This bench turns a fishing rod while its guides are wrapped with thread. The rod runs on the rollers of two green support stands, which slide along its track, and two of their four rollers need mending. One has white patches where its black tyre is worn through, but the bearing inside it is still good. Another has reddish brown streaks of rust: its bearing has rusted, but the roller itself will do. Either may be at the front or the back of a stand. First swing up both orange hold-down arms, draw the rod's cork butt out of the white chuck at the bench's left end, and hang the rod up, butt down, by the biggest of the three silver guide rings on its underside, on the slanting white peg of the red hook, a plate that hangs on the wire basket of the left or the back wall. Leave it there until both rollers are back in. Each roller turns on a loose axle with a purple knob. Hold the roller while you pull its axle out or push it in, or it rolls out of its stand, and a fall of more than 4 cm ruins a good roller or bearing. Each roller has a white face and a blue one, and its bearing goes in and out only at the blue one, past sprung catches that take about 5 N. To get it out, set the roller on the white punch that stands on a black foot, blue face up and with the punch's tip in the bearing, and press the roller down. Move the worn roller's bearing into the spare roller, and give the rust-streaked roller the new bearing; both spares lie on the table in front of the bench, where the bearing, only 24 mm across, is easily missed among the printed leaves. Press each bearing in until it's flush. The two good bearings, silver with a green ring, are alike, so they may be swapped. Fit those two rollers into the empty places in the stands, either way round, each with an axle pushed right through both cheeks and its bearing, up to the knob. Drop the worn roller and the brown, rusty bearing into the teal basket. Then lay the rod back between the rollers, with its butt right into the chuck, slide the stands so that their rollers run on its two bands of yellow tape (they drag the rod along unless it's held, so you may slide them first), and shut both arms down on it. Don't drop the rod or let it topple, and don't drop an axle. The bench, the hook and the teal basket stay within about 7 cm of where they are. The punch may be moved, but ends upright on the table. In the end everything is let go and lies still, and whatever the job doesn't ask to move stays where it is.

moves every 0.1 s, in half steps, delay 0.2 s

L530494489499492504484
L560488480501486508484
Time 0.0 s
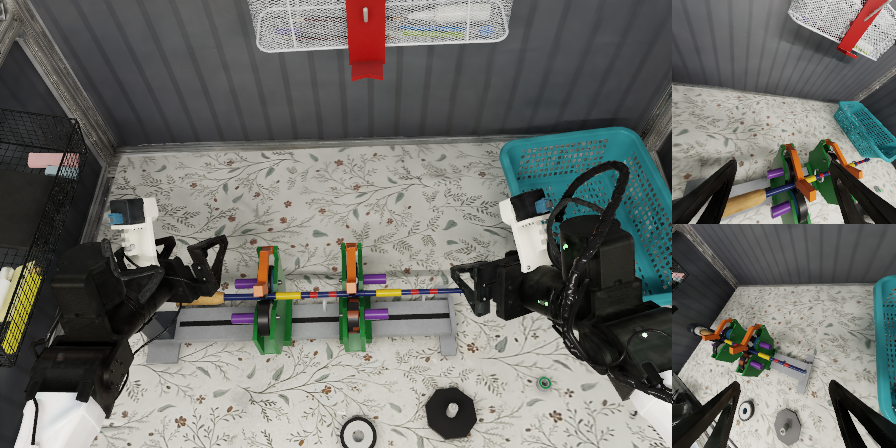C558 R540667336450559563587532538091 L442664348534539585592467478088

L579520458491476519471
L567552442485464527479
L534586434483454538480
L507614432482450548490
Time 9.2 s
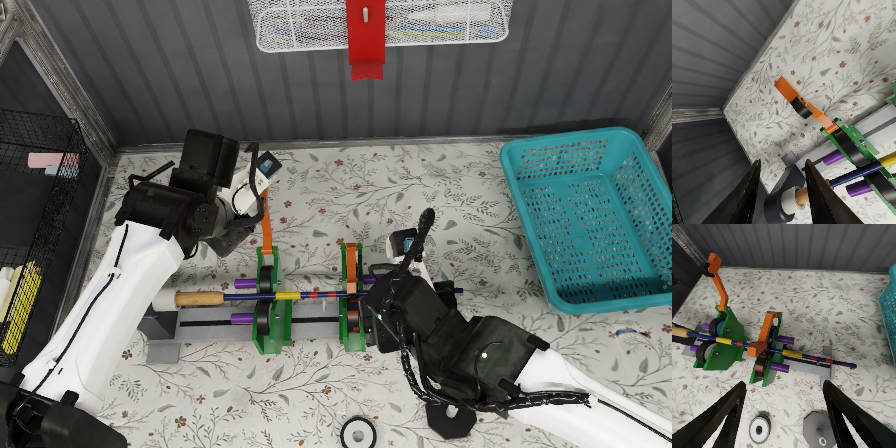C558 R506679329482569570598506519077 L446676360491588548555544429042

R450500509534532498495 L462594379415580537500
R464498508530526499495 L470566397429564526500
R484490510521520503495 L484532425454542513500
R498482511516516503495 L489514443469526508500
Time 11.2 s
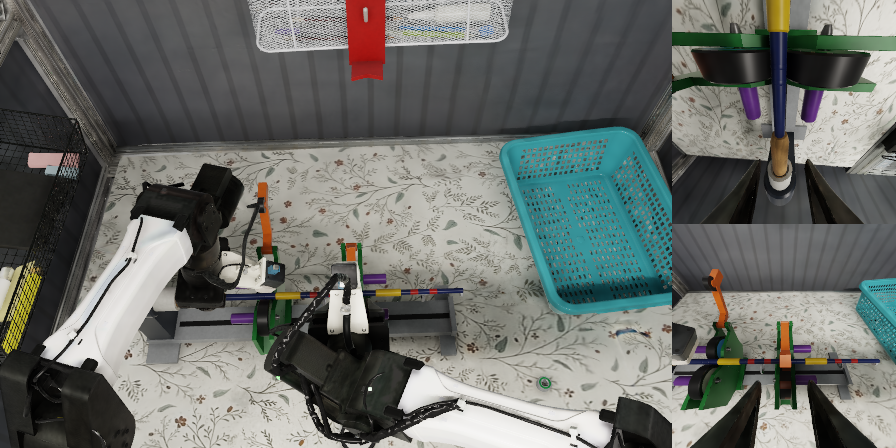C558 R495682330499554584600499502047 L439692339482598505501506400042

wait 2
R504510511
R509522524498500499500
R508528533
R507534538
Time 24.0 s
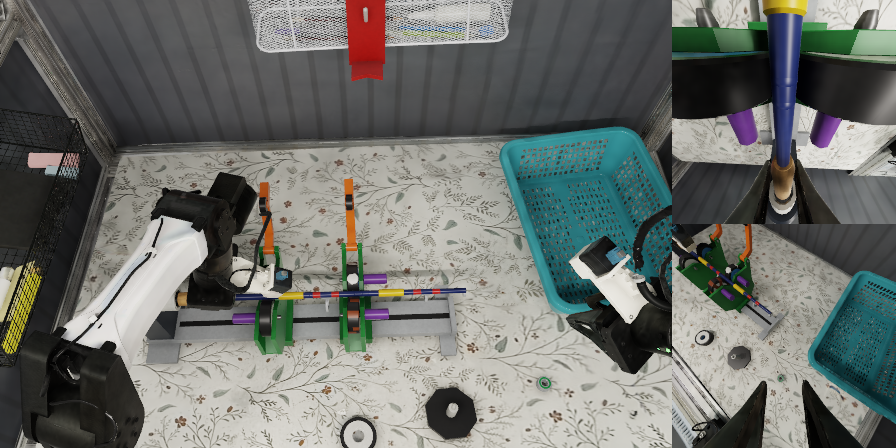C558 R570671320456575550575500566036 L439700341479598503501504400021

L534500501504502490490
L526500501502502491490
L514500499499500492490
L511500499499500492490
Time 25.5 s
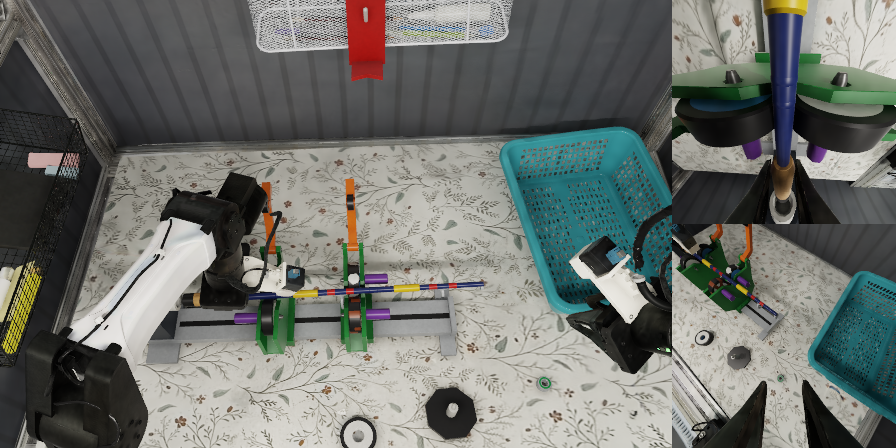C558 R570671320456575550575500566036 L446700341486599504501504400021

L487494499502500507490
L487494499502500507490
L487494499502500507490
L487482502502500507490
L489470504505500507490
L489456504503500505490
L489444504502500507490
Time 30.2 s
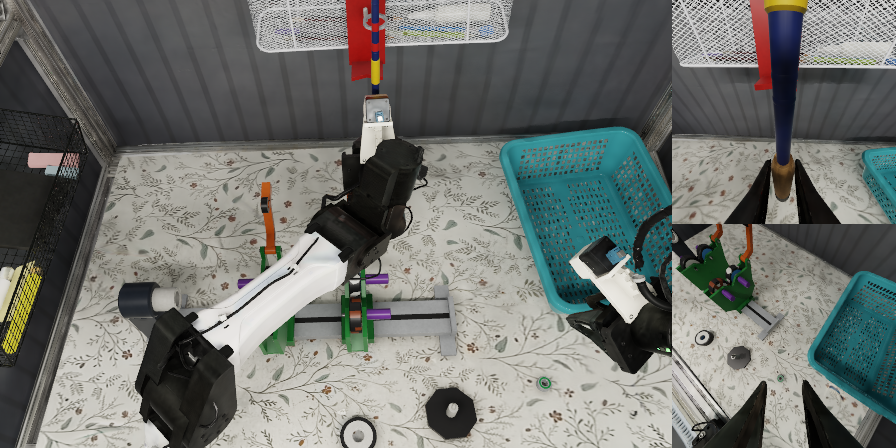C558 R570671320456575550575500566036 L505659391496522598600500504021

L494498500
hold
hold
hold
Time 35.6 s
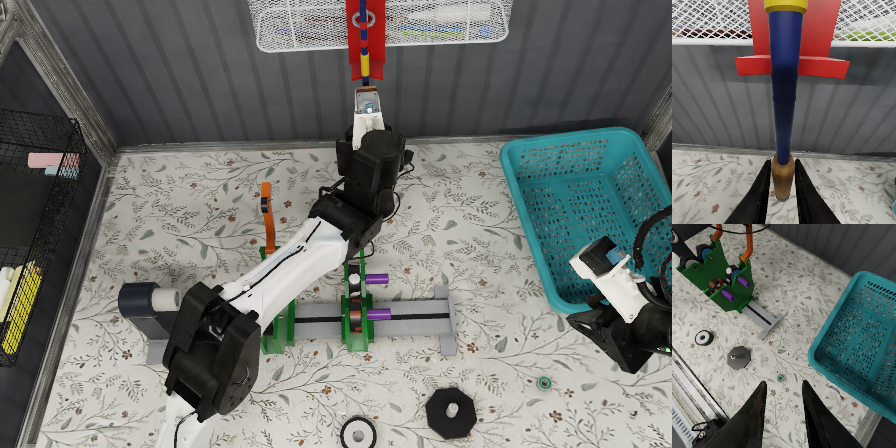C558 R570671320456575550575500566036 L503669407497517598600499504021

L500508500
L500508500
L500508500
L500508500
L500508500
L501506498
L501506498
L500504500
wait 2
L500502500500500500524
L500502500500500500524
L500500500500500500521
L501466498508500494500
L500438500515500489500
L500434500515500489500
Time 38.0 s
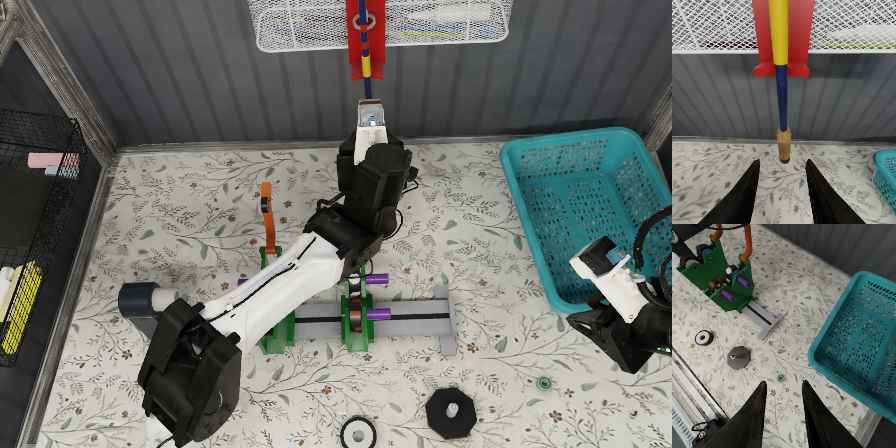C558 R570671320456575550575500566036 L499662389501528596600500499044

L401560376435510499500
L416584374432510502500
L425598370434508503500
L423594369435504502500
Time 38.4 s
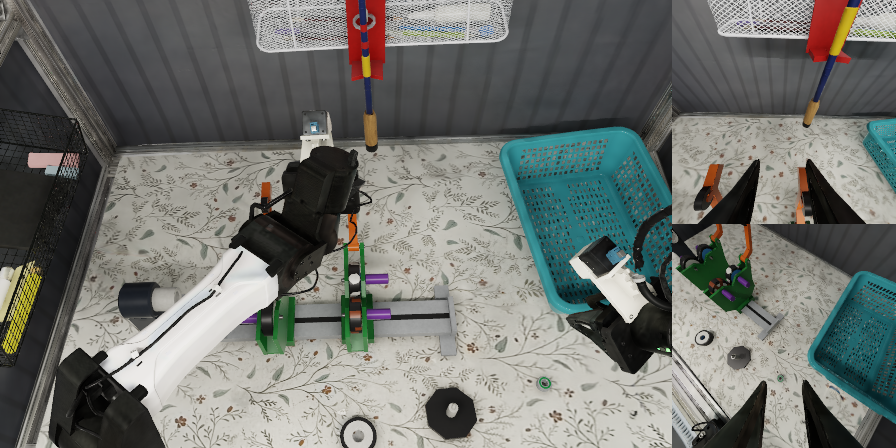C558 R570671320456575550575500566036 L485664374504549587600498497044

L420588361435500502500
L416582355436498500500
L418582354438494501500
L419586352436492503500
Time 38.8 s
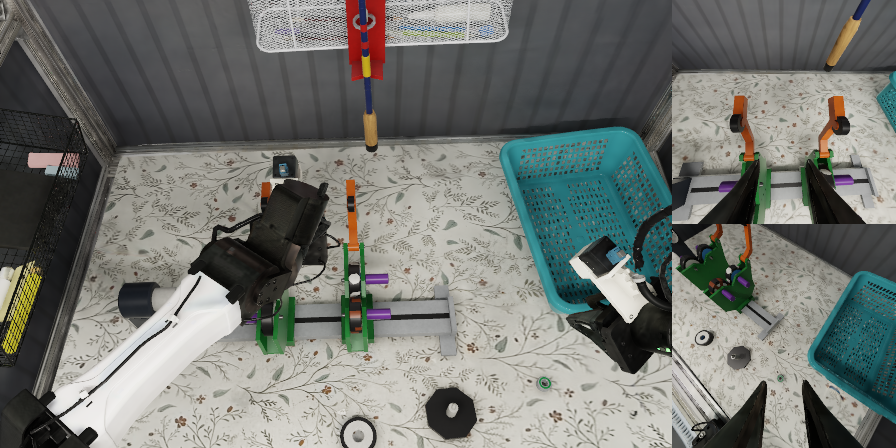C558 R570671320456575550575500566036 L471678352503575566600499497044

L439572381446494504500
L454560407455494503500
L473536442472496502500
L482518463482498500500
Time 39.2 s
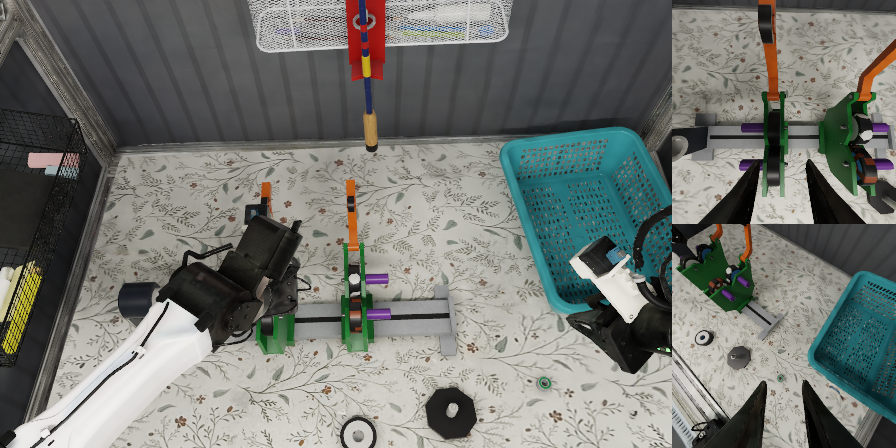C558 R570671320456575550575500566036 L464687338499587549600500500044

L487506475489498501500
L489502482493498499500
L489500485493498499500
L489500485493500499500
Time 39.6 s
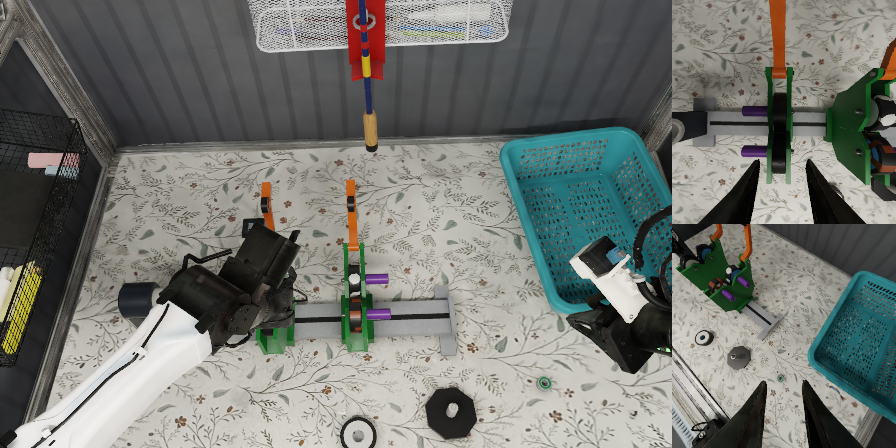C558 R570671320456575550575500566036 L463689335499590544600501501044

L491500486
L494500492
L498500496
hold
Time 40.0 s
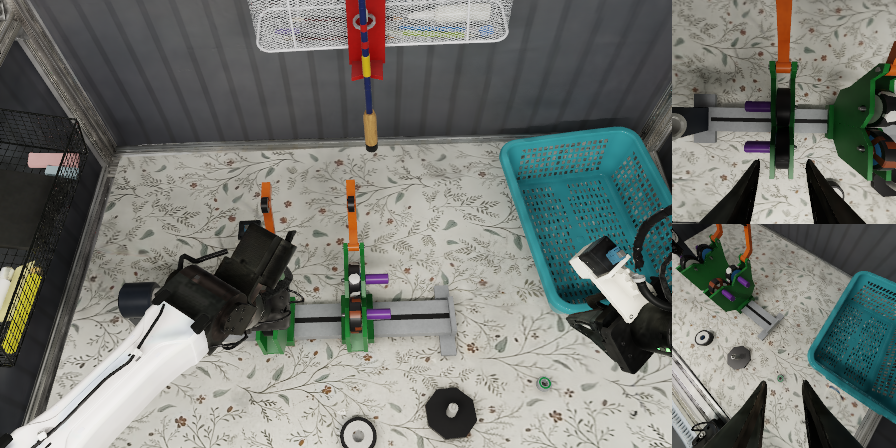C558 R570671320456575550575500566036 L461689333499591542600500502044

hold
hold
hold
L499514502
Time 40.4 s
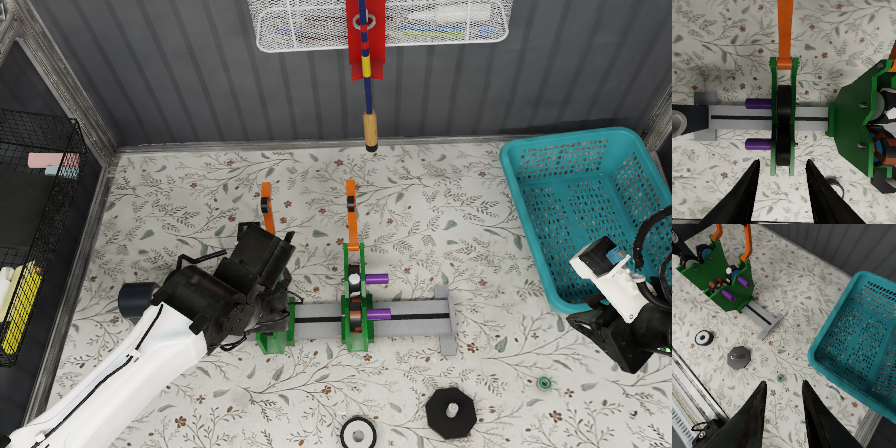C558 R570671320456575550575500566036 L461690333499591541600501502044

L498530499499500502500
L497540500499500502495
L502540504502500501495
L505534510
L505532512
L508516515507500498500
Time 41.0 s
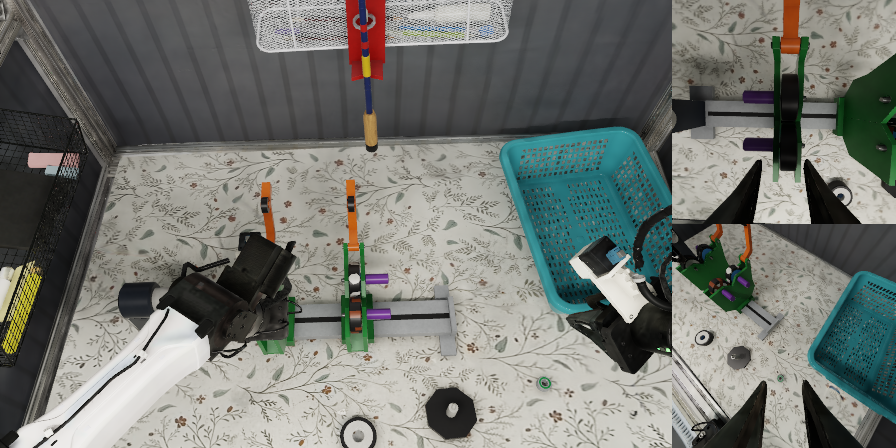C558 R570671320456575550575500566036 L460696331497592539600502502040

L510502516508500497500
L510496516507500498500
L507498514
L505500510
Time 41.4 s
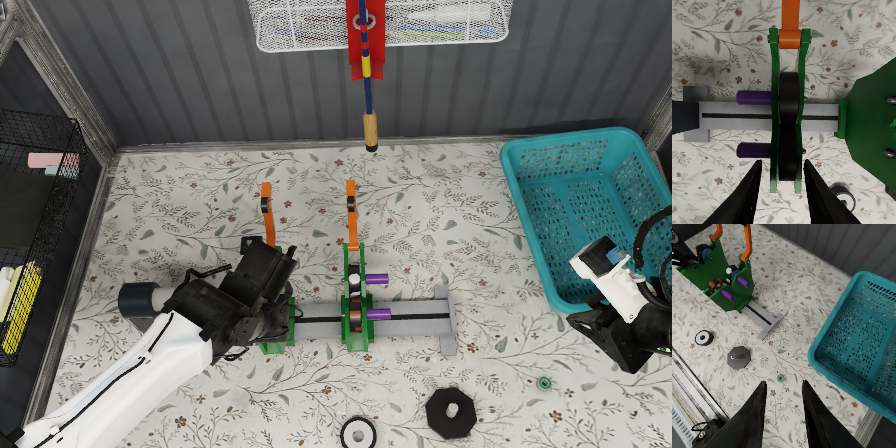C558 R570671320456575550575500566036 L461698332498592540600501502040

L505500510
L505500510504500498495
L505500510504500498495
L503500508503500500494
L503502505502500501494
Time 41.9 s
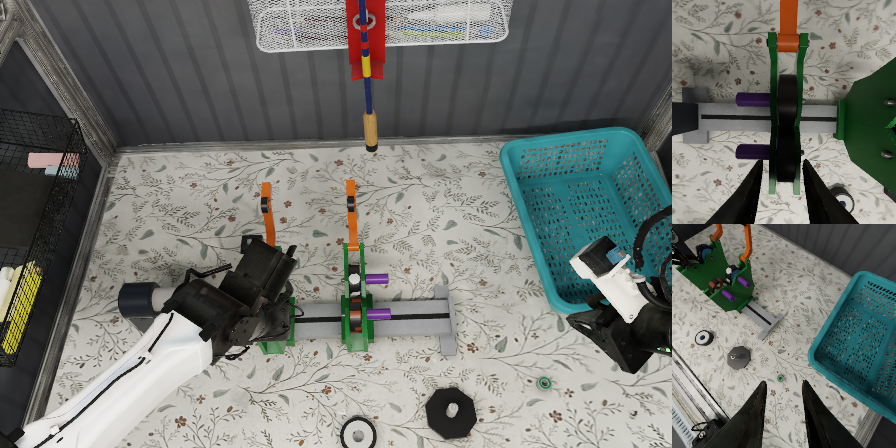C558 R570671320456575550575500566036 L461697332499591541600500502036

L500502503502500501494
L500502503500500500494
L499504502499500502494
L498504499499500502494
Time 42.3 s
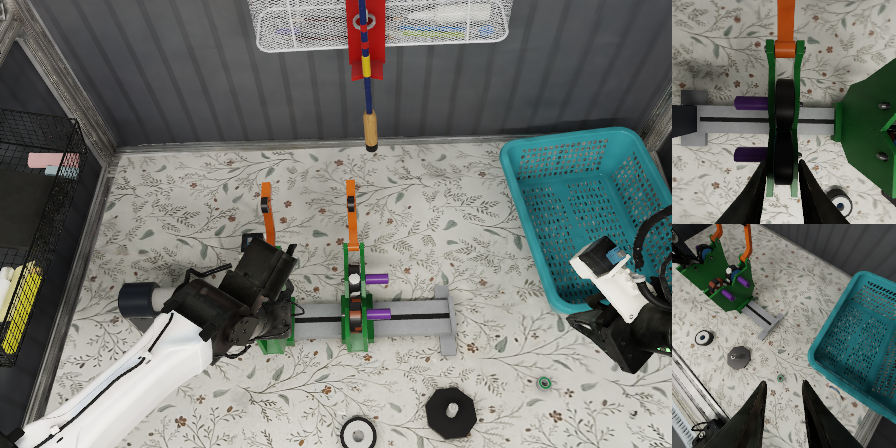C558 R570671320456575550575500566036 L461697333500591542600500502027

L498504499499500502494
L498500499499500502494
L498500499499500502494
L497500500499500502494
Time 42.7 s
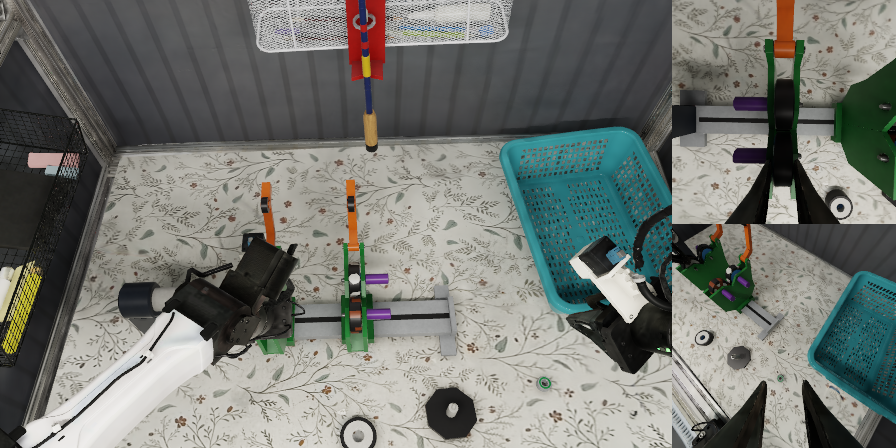C558 R570671320456575550575500566036 L461697333499591542600500502018

L498500499499500502495
L498500499499500502495
L513498501500502500507
L528496501
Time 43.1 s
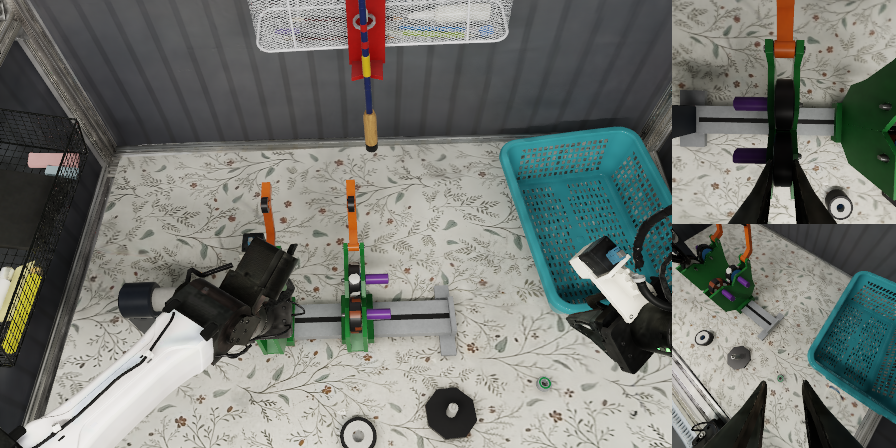C558 R570671320456575550575500566036 L461697333499591542600500502018

L537498500
L547498501
L552498501501500493500
L552500498501500490500
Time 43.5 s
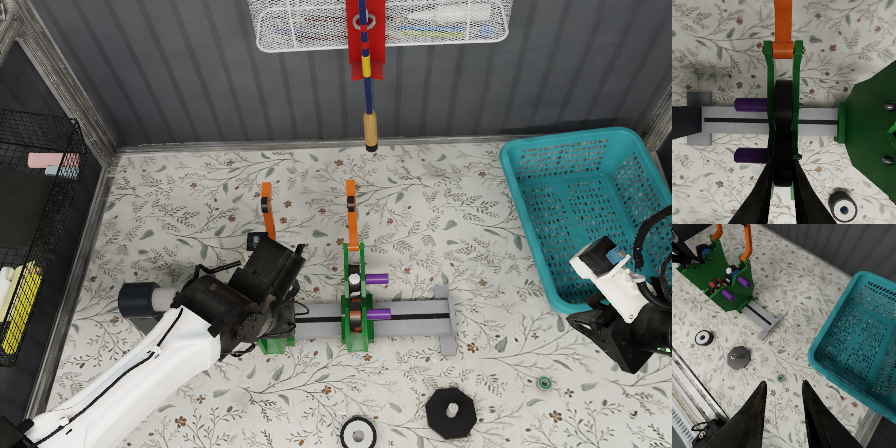C558 R570671320456575550575500566036 L463697333495591541600505501018

L541500499501500490500
L531500498501500490500
L527500500501500490500
L525500498501500490500
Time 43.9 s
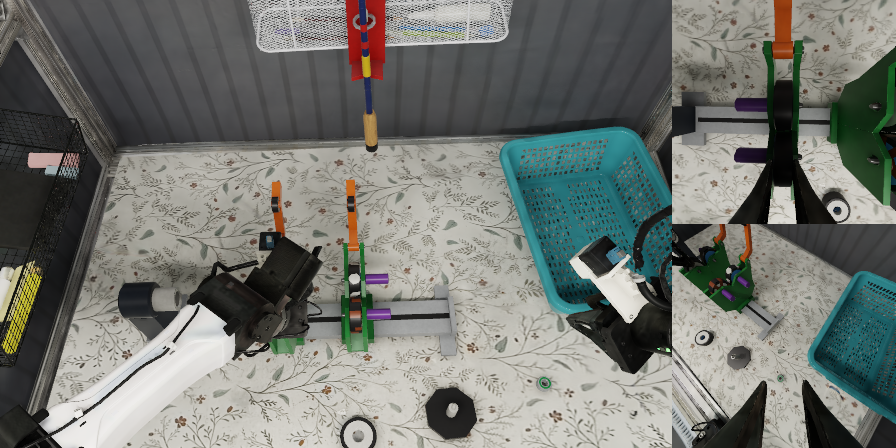C558 R570671320456575550575500566036 L466697333495591542600505501018

L525500498501500490500
L525500498501500490500
L524500500501500490500
L518500500499500492500
L516500500498502493500
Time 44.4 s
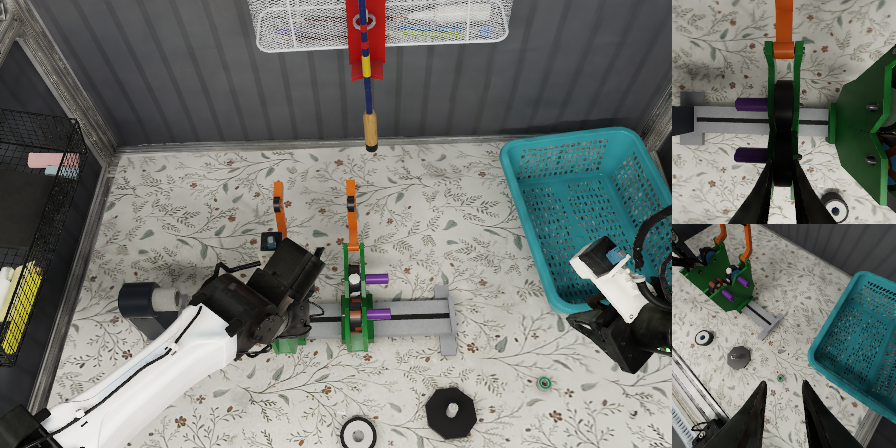C558 R570671320456575550575500566036 L467697333495590542600504502018

L513500501498502493500
L511500499500502494500
L508500499
L507500501
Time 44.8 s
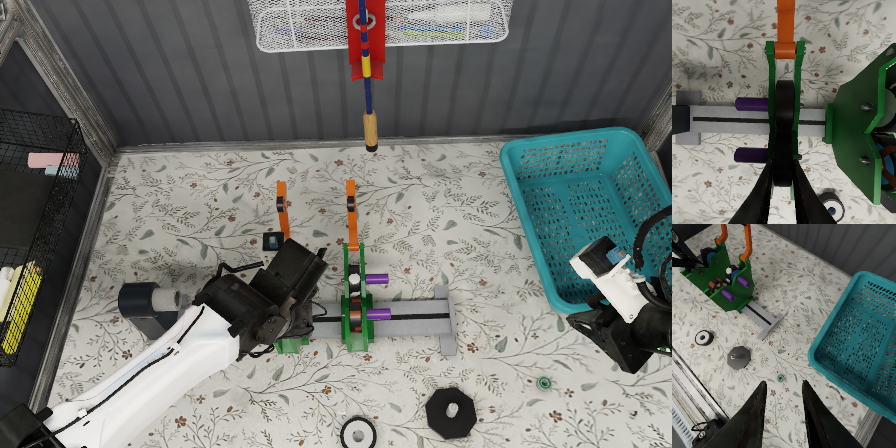C558 R570671320456575550575500566036 L468697333496591542600503503018

L506500500
hold
hold
hold
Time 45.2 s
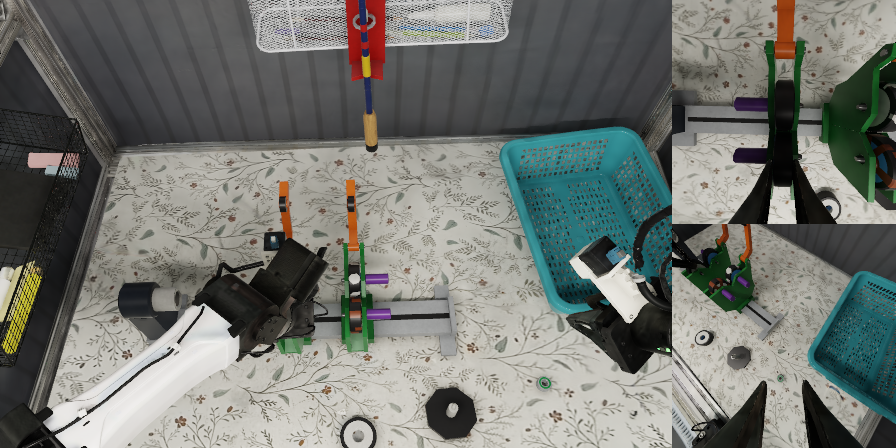C558 R570671320456575550575500566036 L469697333498591542600501502018

hold
hold
L497500500500500500518
L497500500500500500518
L493500499500500503511
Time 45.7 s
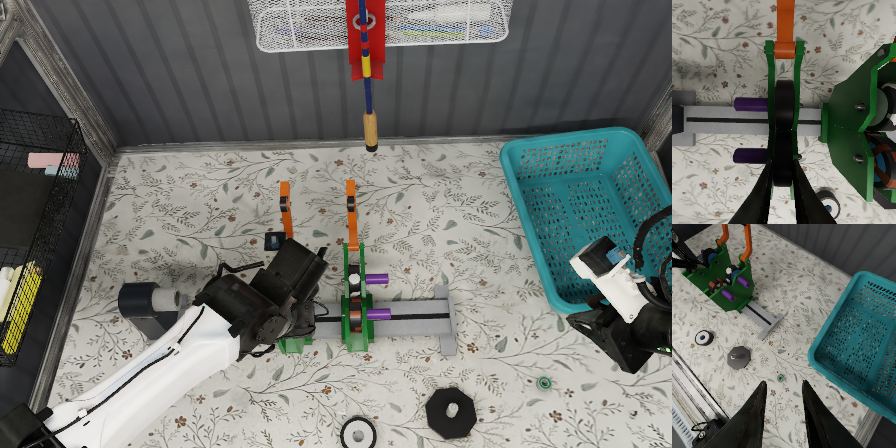C558 R570671320456575550575500566036 L470697333500591542600500502024

L483502498499498507500
L482502500499498507500
L483502498499498507500
L486468501500498506500
L489434501
L513422519506498505500
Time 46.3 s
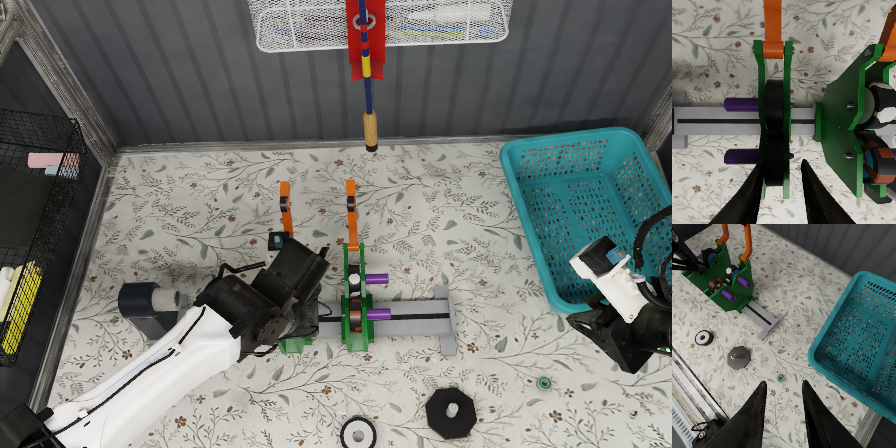C558 R570671320456575550575500566036 L471697333501591542600498501035

L536430534510498506500
L560472547512498511505
L574504552514496512505
L577514554516494509500
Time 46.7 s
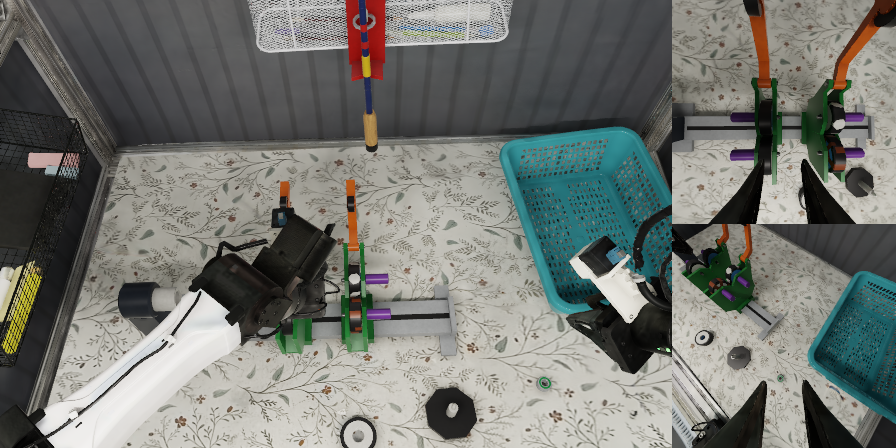C558 R570671320456575550575500566036 L480686339503588547600497499038

L579506558522492506500
L564494551523492501500
L550490543521492500500
L522488530516492500500
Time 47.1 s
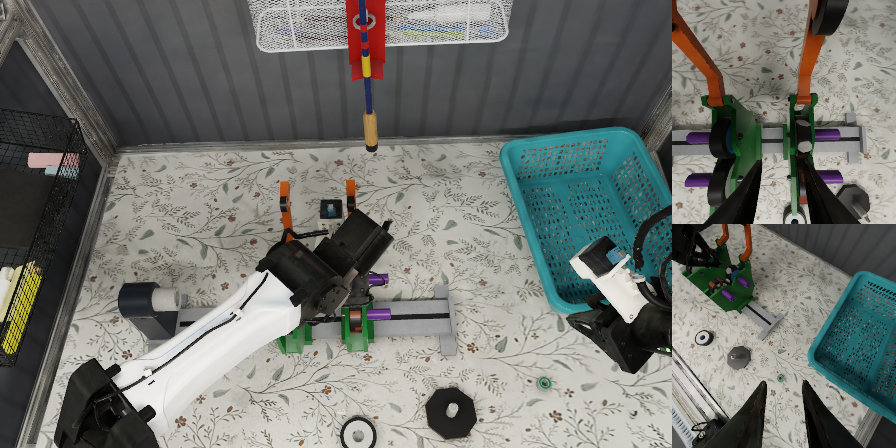C558 R570671320456575550575500566036 L493691345501586551600501498040

L506486521513492501500
L497486516510492501500
L497486513509494502500
L495488512509494502500
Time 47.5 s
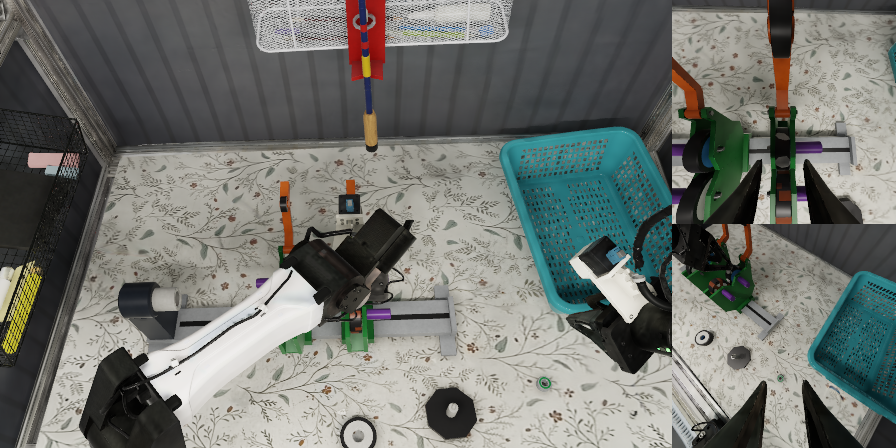C558 R570671320456575550575500566036 L496691348501584554600500499040

L496488510507494504500
L498488509506496502500
L499492507
hold
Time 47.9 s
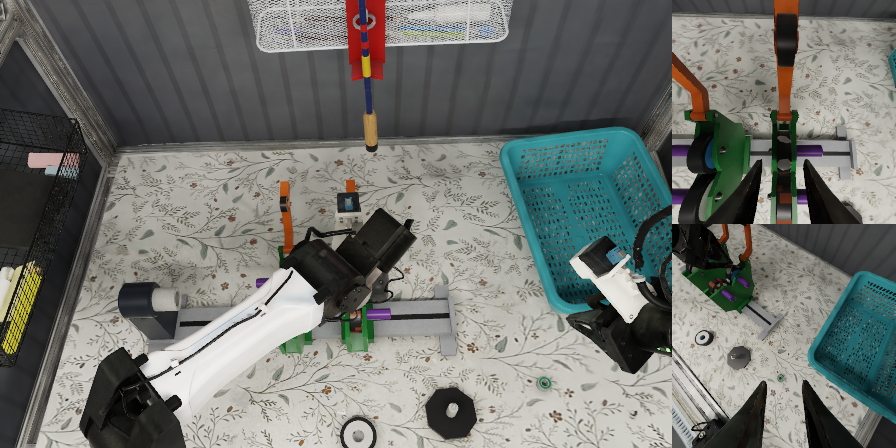C558 R570671320456575550575500566036 L496689349499582557600500501040

L496504499
L497504497
L497504497
L498504499
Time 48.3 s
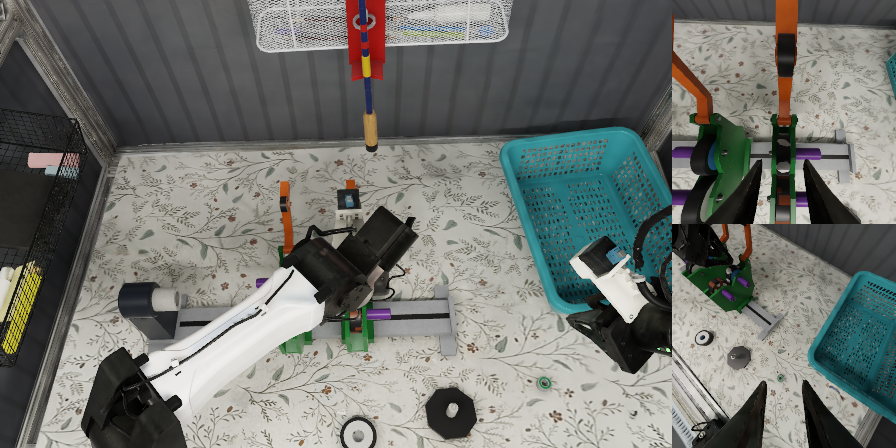C558 R570671320456575550575500566036 L496689349498582558600501501040

L498504499
L498504496
L500502497
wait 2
L500516497
L498530496497500500500
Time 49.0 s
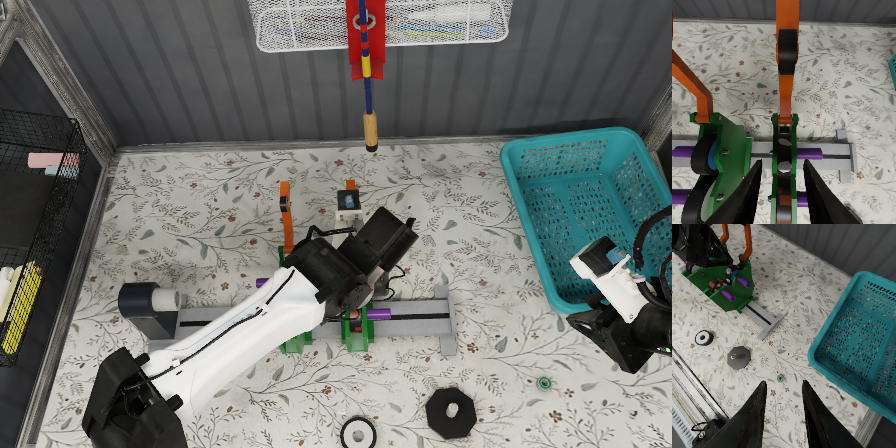C558 R570671320456575550575500566036 L495689349498582557600501501040

L500542497
L501546498
L506542502
L509540502
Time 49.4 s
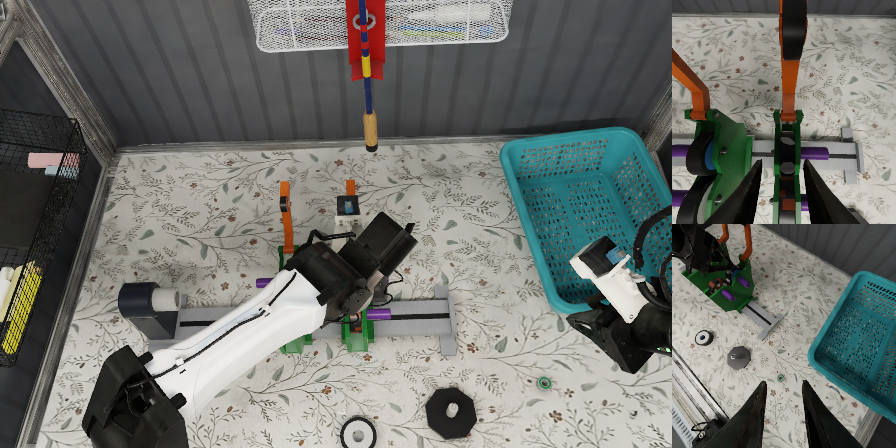C558 R570671320456575550575500566036 L494694348497583556600503502040

L510520506
L512504508505500494500
L510498506504500495500
L509496505504500495500
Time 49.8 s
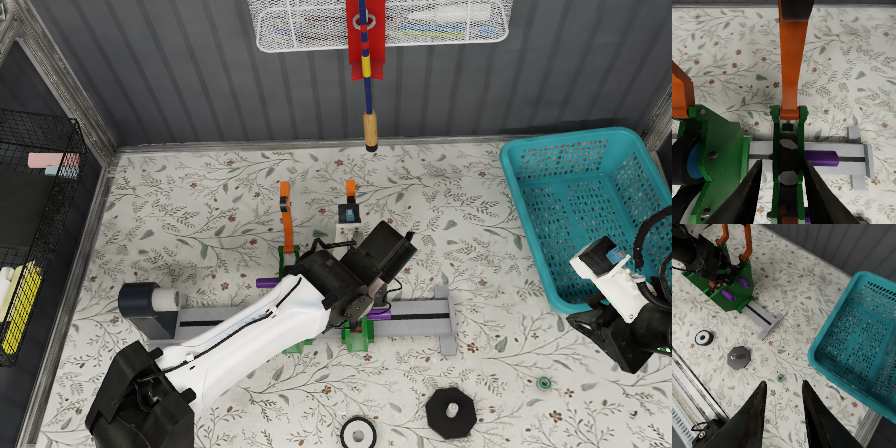C558 R570671320456575550575500566036 L495698348496583556600503502040

L506498502
L506498502
L506498502503500497495
L506498502503500497495
L504498501503500497494
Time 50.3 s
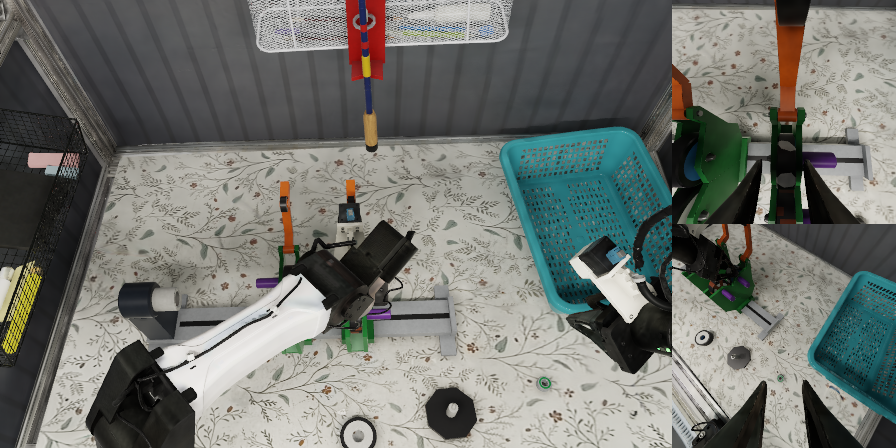C558 R570671320456575550575500566036 L495697349497583556600502502038

L503500500501500498494
L501500498501500498494
L498502499500500500494
L498500499500500500494
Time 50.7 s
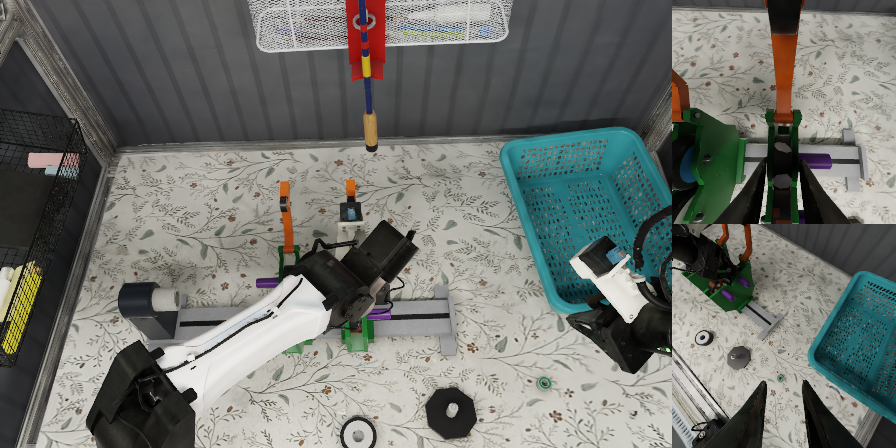C558 R570671320456575550575500566036 L496697349498582557600501502029

L498498499500500500494
L498498499500500500494
L498498499500500500494
L498498499500500500494
